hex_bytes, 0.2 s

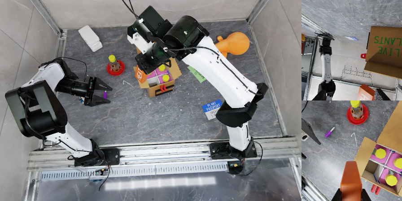R -34 516 320, -42 88 22, 71 16 68, 24. L -193 655 260, 90 43 -7, 0 18 98, 57. Camera 804, -1 94 34, 100 2 0

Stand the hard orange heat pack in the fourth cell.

7D88E48BC62A77EA03FEA7FB8037FF80A7F97FD630
